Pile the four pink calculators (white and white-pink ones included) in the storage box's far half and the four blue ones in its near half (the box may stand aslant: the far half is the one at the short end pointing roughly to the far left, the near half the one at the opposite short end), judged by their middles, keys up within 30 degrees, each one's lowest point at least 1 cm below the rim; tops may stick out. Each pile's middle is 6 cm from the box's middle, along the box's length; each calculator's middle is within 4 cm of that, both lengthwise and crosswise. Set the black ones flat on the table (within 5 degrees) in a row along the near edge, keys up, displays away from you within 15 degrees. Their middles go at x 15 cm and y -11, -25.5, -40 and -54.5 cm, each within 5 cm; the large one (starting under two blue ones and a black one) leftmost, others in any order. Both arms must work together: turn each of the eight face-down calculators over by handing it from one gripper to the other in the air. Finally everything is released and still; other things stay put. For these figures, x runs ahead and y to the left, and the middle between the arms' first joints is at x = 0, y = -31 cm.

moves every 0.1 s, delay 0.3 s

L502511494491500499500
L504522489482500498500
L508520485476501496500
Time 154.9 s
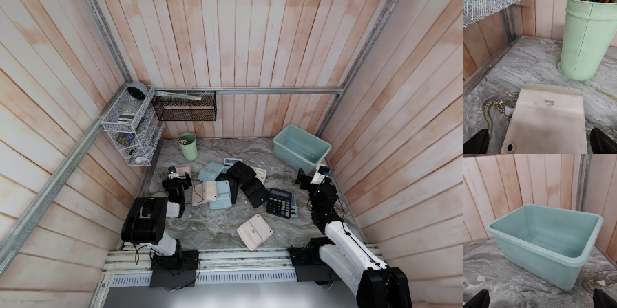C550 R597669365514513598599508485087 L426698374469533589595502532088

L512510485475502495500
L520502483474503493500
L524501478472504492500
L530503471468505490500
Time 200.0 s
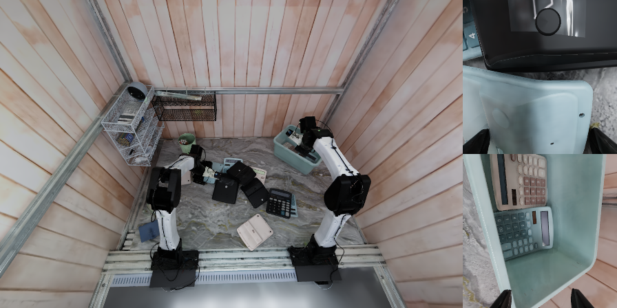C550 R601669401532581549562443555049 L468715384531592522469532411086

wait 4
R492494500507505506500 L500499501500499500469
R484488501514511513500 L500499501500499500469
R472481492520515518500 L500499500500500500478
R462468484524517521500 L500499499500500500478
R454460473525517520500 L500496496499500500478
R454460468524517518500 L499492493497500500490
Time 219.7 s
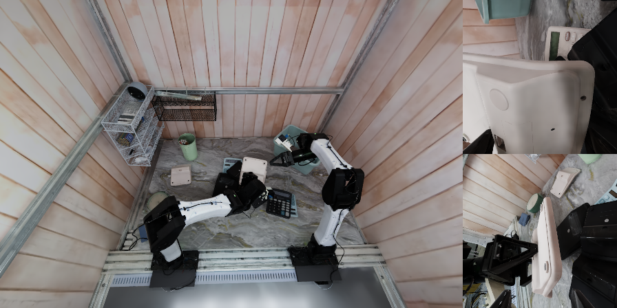C550 R547663370406534491522576562049 L525680357522551583488586450078

R500502499 L499498499
R500502499 L499502499
R501502500 L500504499
R501502500 L499505499
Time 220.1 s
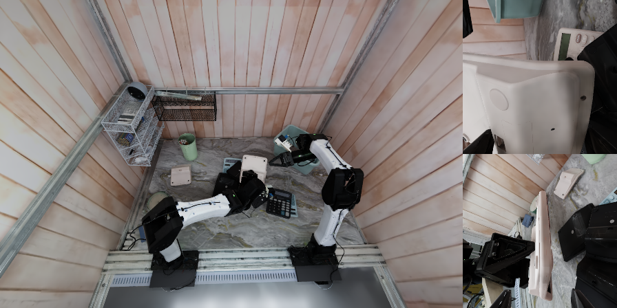C550 R546663369406532491520577561049 L526676358523548585492588453078

L499505499
R501502501 L499504499
R501502501 L499505499
R500502501 L499504499
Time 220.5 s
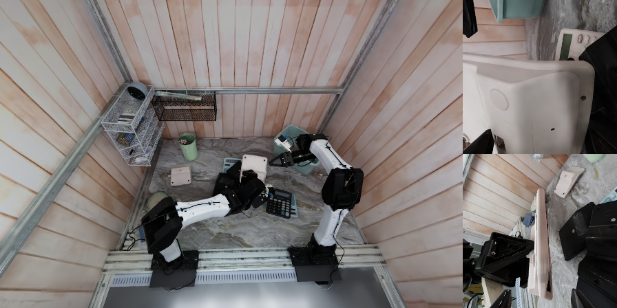C550 R546663369406532490520578560049 L526676358524548585492588453078

R500502501 L500504499
R501502501 L500504499
R495504506501502500500 L500504499
R490506511501503500500 L500504499
R481507508 L500503499
R474503505503501500500 L501502499
R475499499503500500500
R478495496504499500500
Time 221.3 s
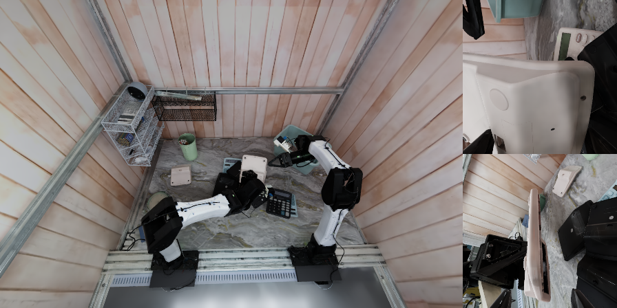C550 R545666370406532491522580556049 L525676358523548585492588453078

R487494498505499500500
R493493499505500500500
R498493501506500500500
R499493501506500500500
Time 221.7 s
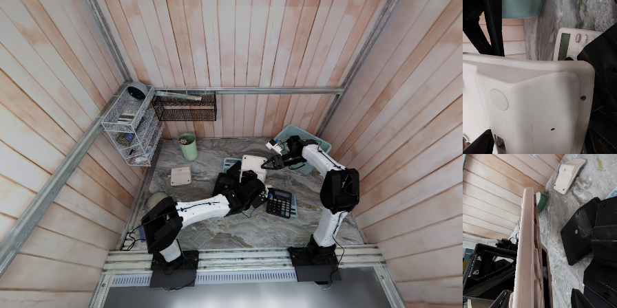C550 R537669368406532488521581554049 L525676358523548585492588453078

R499492501506500500500
R499492501506500500500
R499492500506500500500
R500492500506500500500
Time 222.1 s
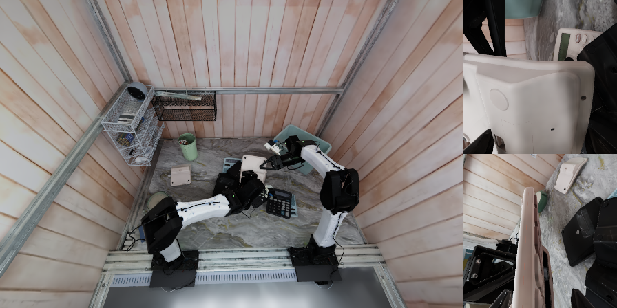C550 R536669368406532488521582554049 L525676358524548585492588453078

R500493500505500500500
R500496501503500500500
hold
hold
hold
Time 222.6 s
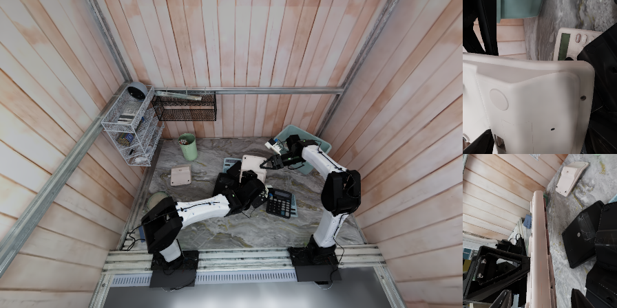C550 R536667367406532489520580557049 L525676358524548584492588453078

hold
R500501500500500500460
R500501500500500500460
R500500500500500500469
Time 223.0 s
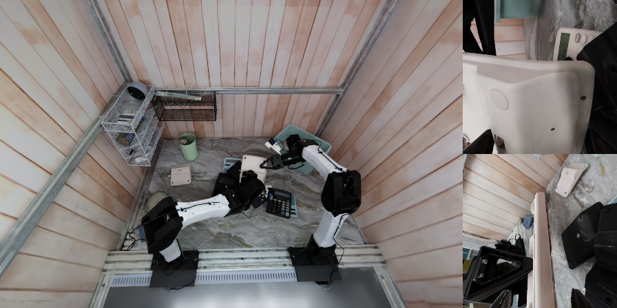C550 R536667368406532489521579557049 L525677358523548584491588452078

R499499499499500501485
R500499499499500501485
R500499499499500501485
hold
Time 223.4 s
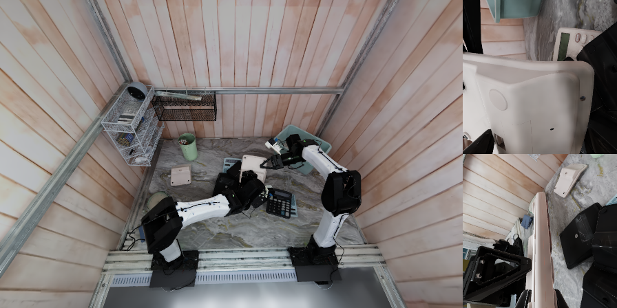C550 R536667368406533490521578558016 L525677358523548584491588452077

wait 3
L500500500500500500514
L499500500500500500511
L496500499499499501509
R500498500 L494499496499498501500
R501497501503499500490 L490495489
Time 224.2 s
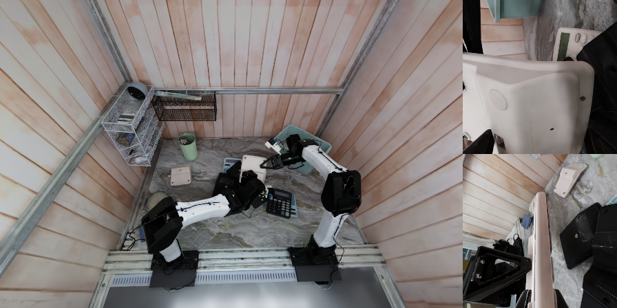C550 R536667368406533490521579558016 L525677358523548584491588452082

R503496503505499499490 L487491482499497502500
R512490512514498497490 L489486477500499500500
R521484522523498494490 L491482475
R534476537534499491490 L492487482500500499500
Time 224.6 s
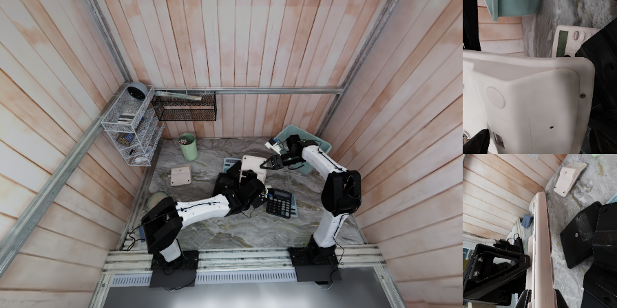C550 R536668368406533489521579558016 L524677357522549584491587452086

R547477546540501488490 L492494488
R556481550543501484490 L492499494
R560483551545501481490 L492499495
R563487552547500477490 L493498496
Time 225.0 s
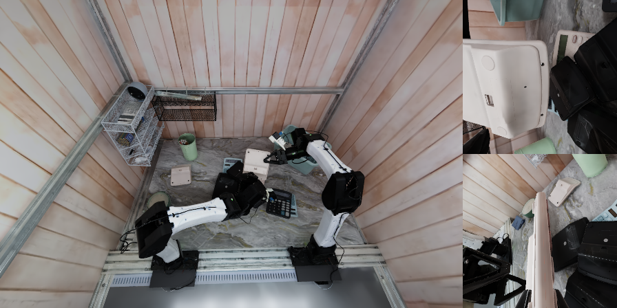C550 R542659374407537497523562575016 L525672351524548584491588453086

R565491552547500474490 L493498496
R568496555547500470490 L494497496
R569499558547501468490 L494497496
R570503564548501465490 L494497496
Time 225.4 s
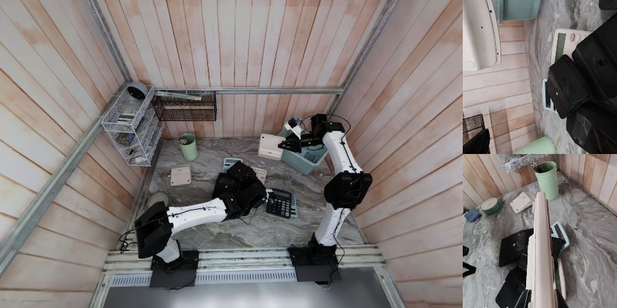C550 R560649390414546521532518593016 L524673351523549584490587452086

R571505568549502463490 L496498497
R567510567546502464490 L497501498
R564513565543503465490 L499503499
R551520551531503473490 L499503500
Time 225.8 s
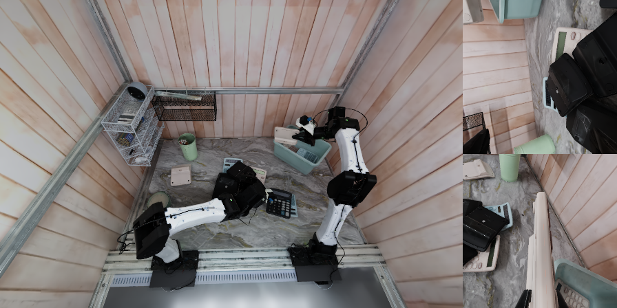C550 R579647405428553544532469590016 L523671350523548584491587452086

R541523540521503479490
R528517529514503486490
R520511521509503490490
R515506516507503493490
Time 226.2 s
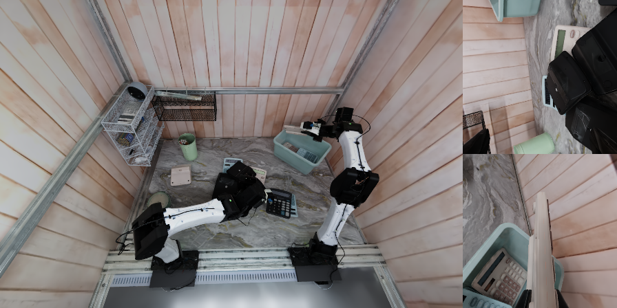C550 R594652418442552563520434573016 L522672349523549584491587452086

R514504514505503494490
R513504513505503495490
R513504512504503495490
R513504512504503495490
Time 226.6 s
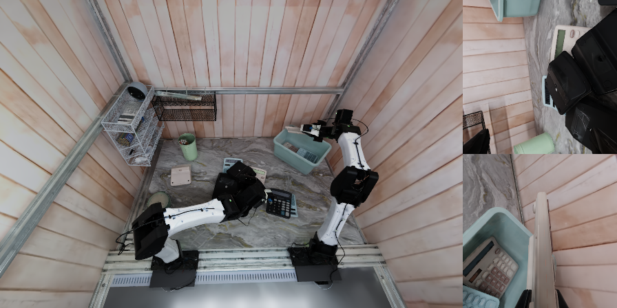C550 R597654421444551566516429569016 L522672349522549584491587452086

R513505512504503496490
R512504511503503496490
R508503508502502497490
R504500504
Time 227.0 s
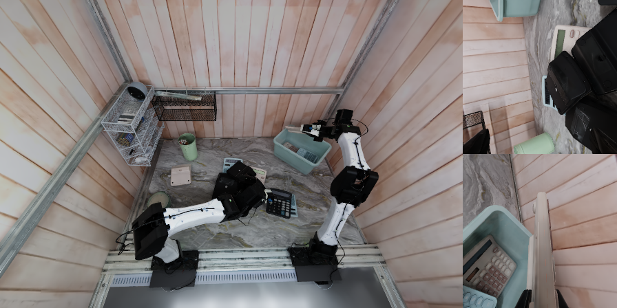C550 R598654422445551566515428568016 L522672349522549584491587452086

R501496502
R499494501
R499494500
R499495500
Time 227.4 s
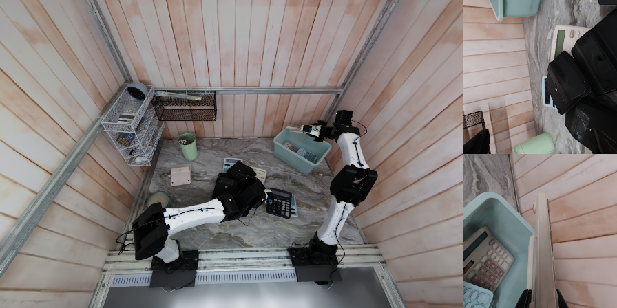C550 R600657424448552568515427567016 L522672349522549584491587452086

R499496500
R499496500
R499498499
hold
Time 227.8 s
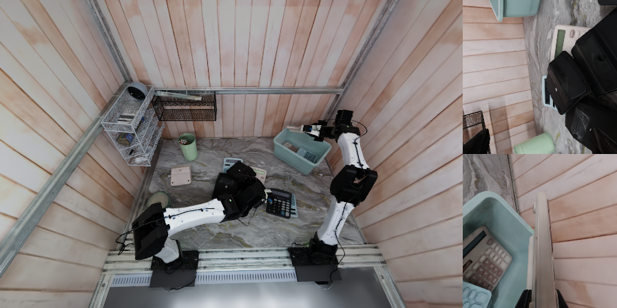C550 R600656424449551569514426566016 L522672349522549584491587452086

R499502499
R499502499
R499502499
R499501499
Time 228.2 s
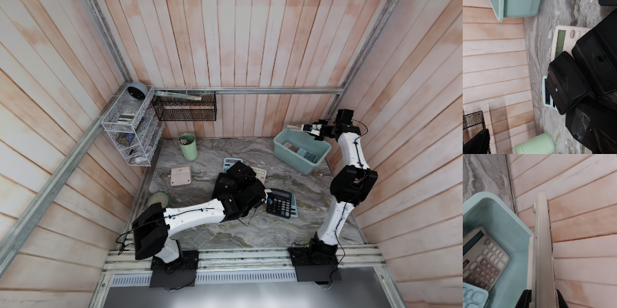C550 R601655424449551569514426565016 L523672350523549584491587452086

R499501499
R499502499
R499502499
hold
R500506502501501502490
R501510504503502502490
R502524505503502503490
R502528505504502503490
R502530505505502502490
R502531506506501501490
R502532509506501501490
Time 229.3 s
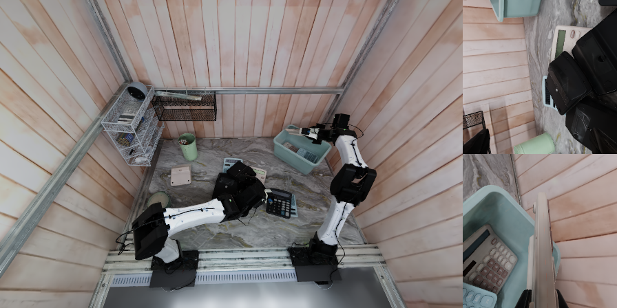C550 R601665425448552568516428568016 L523672350523549584491587452086

R502534512506501501490
R500537514504501501490
R498542513
R495537510500500502490
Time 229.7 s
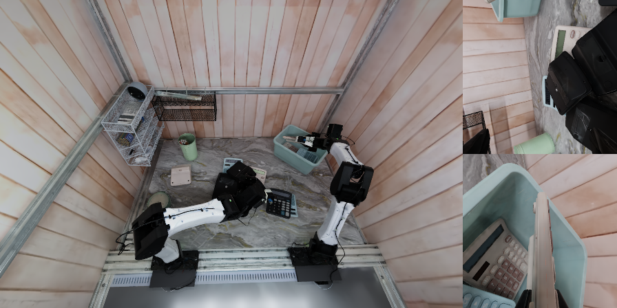C550 R601679425449552568518429568016 L523672350523549584491587452086

R495529507
R494517505500500501524
R493511502500500501524
R493506500500500501520
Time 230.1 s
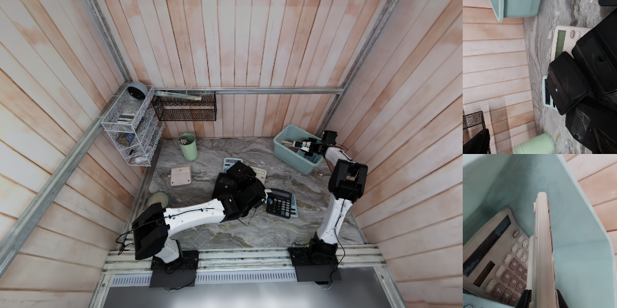C550 R601691428449552569519429568016 L523672349523549584491587452086

R494507497
R496506490497499502500
R498502483496498502500
R502492474493499503500
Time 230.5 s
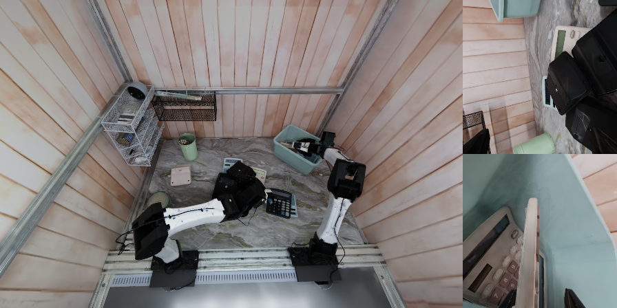C550 R601692429449550570518427566038 L523672349523549584491587452086

R505482466490500504500
R505466457484503507500
R503456451479505509500
R493454442471508512500
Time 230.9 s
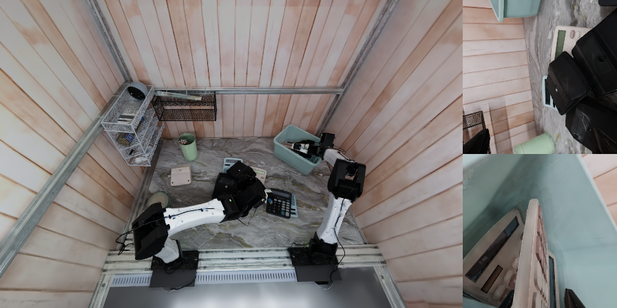C550 R600694426447552567519430569038 L523672349523549584491587452086

R484454436464511514500
R479463424457515514500
R478473417452518512500
R478486412450520509500
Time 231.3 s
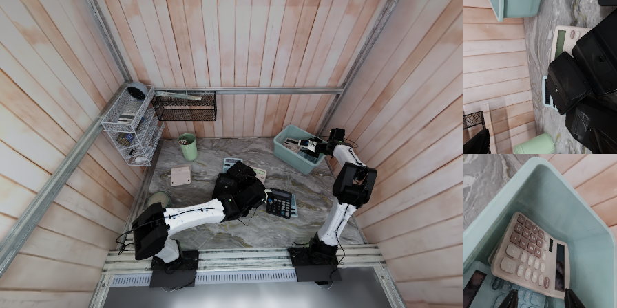C550 R602681415446559560527444578038 L523672349523549584491587452086

R477494410449521507500
R478505413450522505500
R481512416452524504500
R480526423454526505500
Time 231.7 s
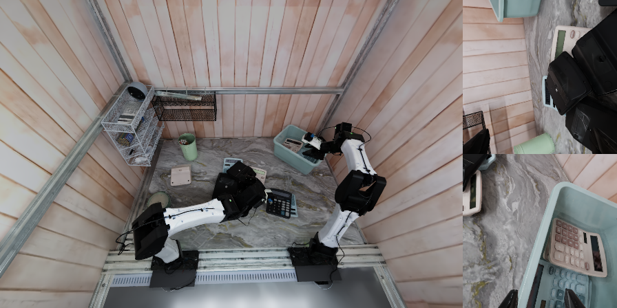C550 R597670396447572544544479588038 L523672349523549584491587452086

R479537428456527507500
R478544436461526509500
R478546442466524510500
R481539452474519508500
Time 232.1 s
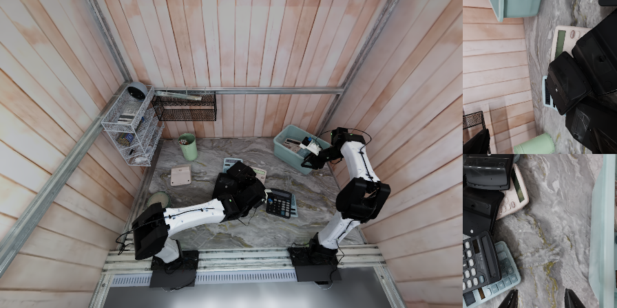C550 R591674376449583523561516577038 L523672349523549584491587452086

R483529461480514507500
R487515475488509505500
R491507482493505503500
R493501488496502502500
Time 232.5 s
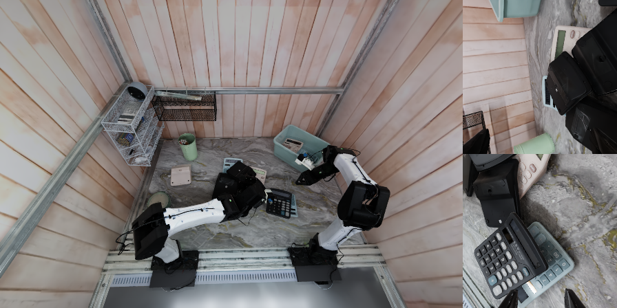C550 R586689358445583505573545552038 L523672349523549584491587452086

R494499489497501502500
R494498489497500502500
R494498488496500502500
R494499488496500502500
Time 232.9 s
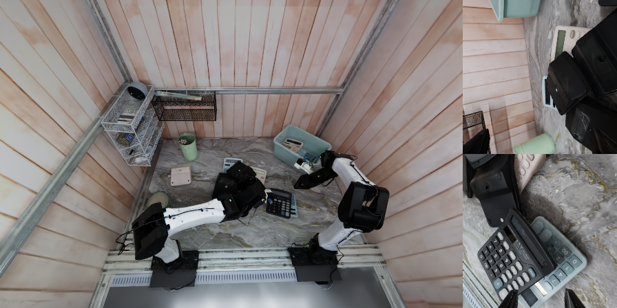C550 R584692355443582504575549545038 L523672349523549584491587452086

R494499488496500502500
R494499488496500502500
R496498490497500501500
R498499493
R499499496
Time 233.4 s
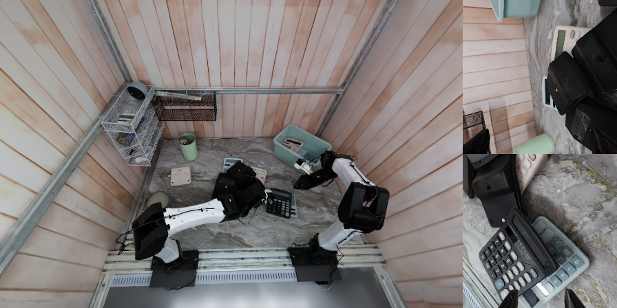C550 R584692354443582504574550544038 L523672349523549584491587452086

hold
hold
hold
hold
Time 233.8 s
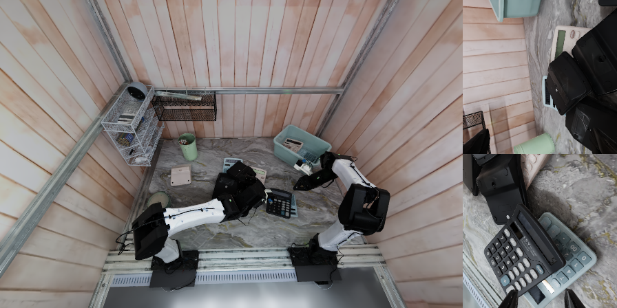C550 R583692352442582502574551543038 L523672349523549584491587452086

hold
R495504501503496512500
R489507501506493524500
R492517499506494535500
R499526498504497542500
R504530499502501541500
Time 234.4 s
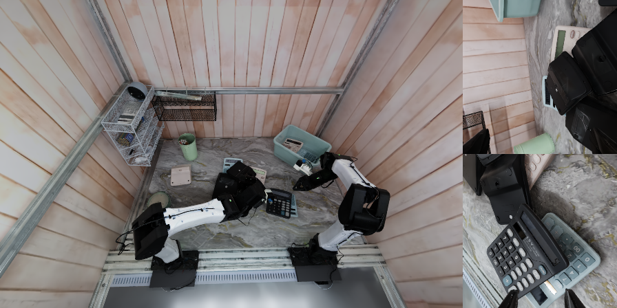C550 R582692352438579502571554545038 L523672349523549584491587452086

R506530501501504538500
R500524504502505528500
R496519505501505520500
R489510505502503511500
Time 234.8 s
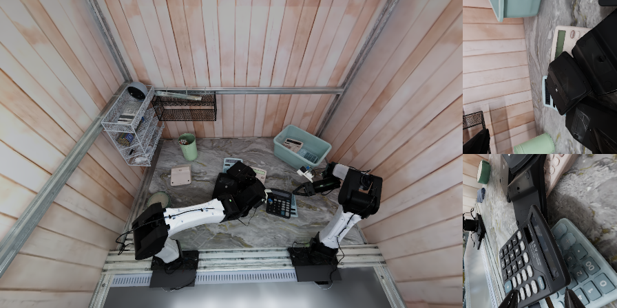C550 R582702351413550500545578543038 L523672349523549584491587452086

R483507503500502507500
R480506499500500504500
R481506498499499503500
R488504499
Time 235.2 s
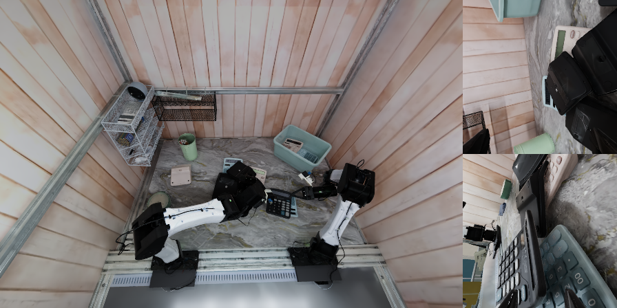C550 R581708352405532504531586541038 L523672349523549584491587452086

R493503500500500501500
R497502500500500500474
R499501500500500500474
R500498500499500500485
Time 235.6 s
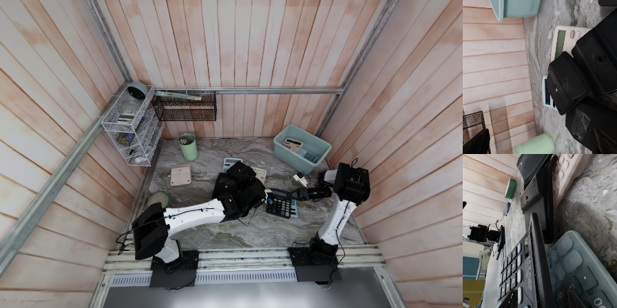C550 R575710350404529502528587540038 L523672349523549584491587452086

R500496499
R500488497498499500492
R499481496497499501492
R499472496496499501486
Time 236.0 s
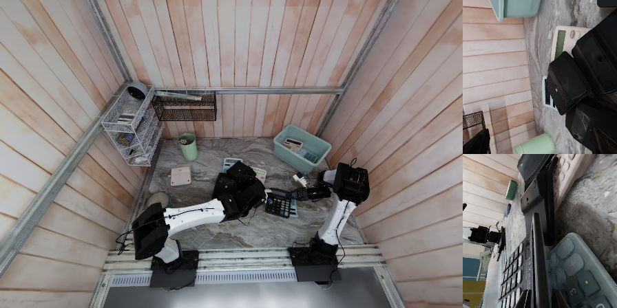C550 R574710351404529503527587540016 L523672349523549584491587452086

R498464496496499501486
R499464498497499500486
R500468500498499500490
R501478500498500500490
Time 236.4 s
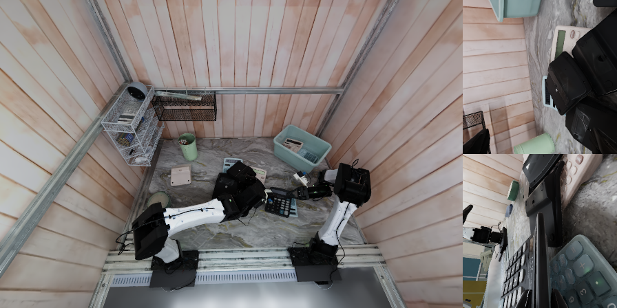C550 R574705350404529503527587541015 L523672349523549584491587452086

R500486499497500500490
R500491498496500501490
R500492498496500501490
R500493498497500501490
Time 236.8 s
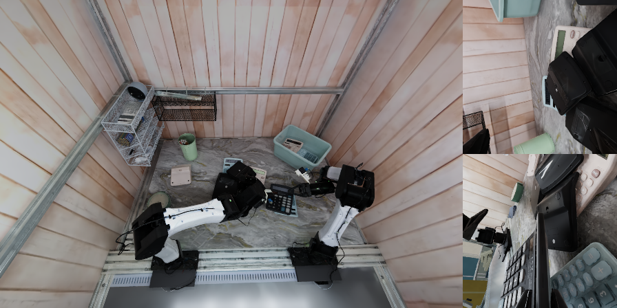C550 R574698351405530503528586543015 L523672349523549584491587452086

R500494499497500501490
R501494499
R501496500
R501497500
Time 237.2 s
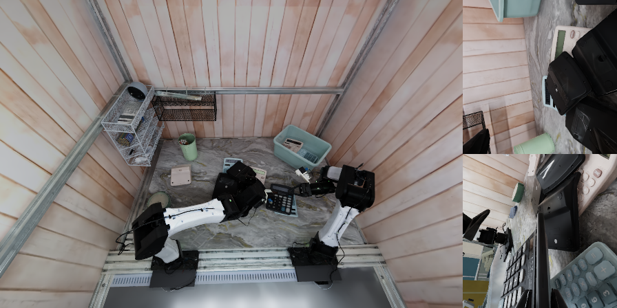C550 R574697350404529503528586542015 L523672349523549584491587452086

hold
hold
hold
hold
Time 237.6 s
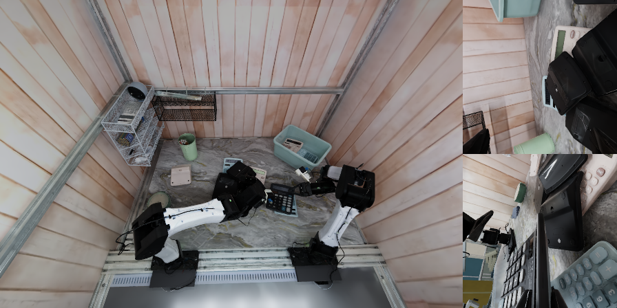C550 R574696350404529502527588540015 L523672349523549584491587452086

hold
R497497494507493496490
R493492487514486493490
R483484480524479494490
R473478475531475497490
R464484474531476504490
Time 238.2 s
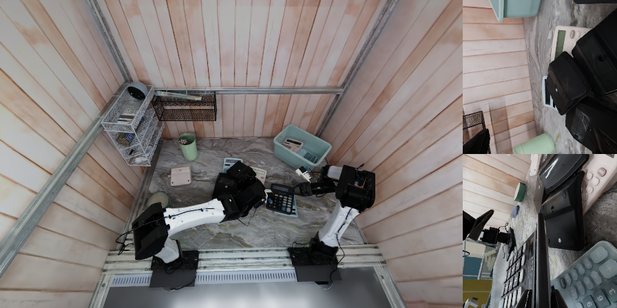C550 R574695350405530501528586543015 L523672349523549584491587452086

R458492475530480509490
R455512476522484511490
R454526481518487512490
R463535489514491510490
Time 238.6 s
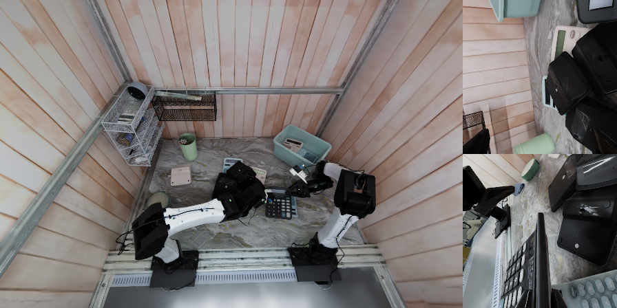C550 R565688344407535488516568572015 L523672349523549584491587452086

R471540494511494508490
R482539499506498506490
R489536500504500504490
R493528502501502504490
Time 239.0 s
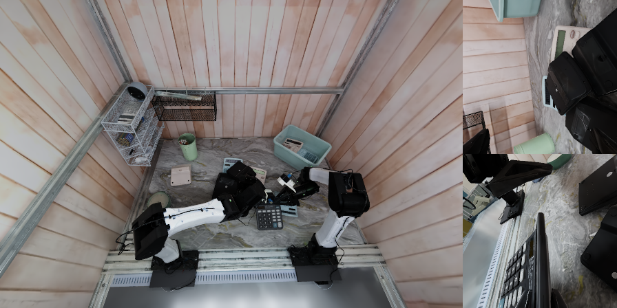C550 R552694335408530475497557582015 L523672349523549584491587452086

R495522501499502503490
R496516500497502503490
R496511499497502503490
R496508498497502503490
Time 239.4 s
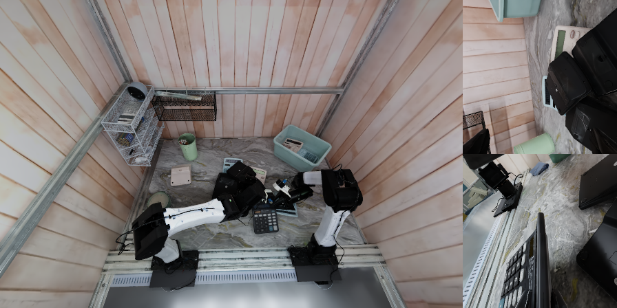C550 R549703334408530474493553585015 L523672349523549584491587452086

R496507498497502503490
R496507497496502503490
R496506497496502503490
R497505498496502503490
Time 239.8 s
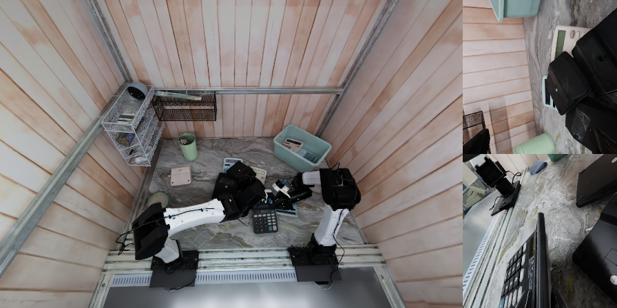C550 R549704334408530474493552585015 L523672349523549584491587452086

R498502500
hold
hold
hold
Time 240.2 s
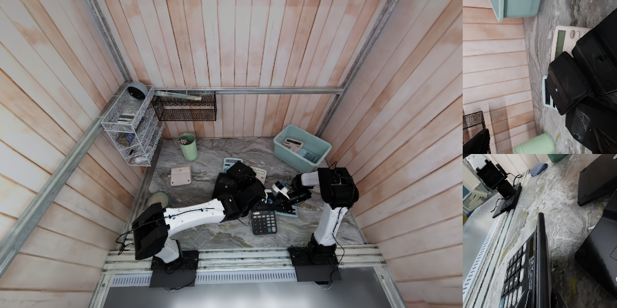C550 R548706334407527475493555583015 L523672349523549584491587452086

hold
hold
R500501499500500499524 L498498488494515508500
R500501499500500499524 L495497476488529516500
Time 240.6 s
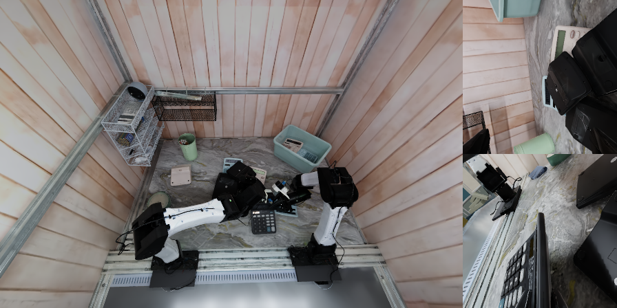C550 R548706334407526475493555583015 L523672349523549584491587452086

R500499499499499499520 L486477470487540517500
R501496500 L477455472488544513500
R501488503498499499500 L476441484494536505500
R501479506497499499500 L477441493498527501500
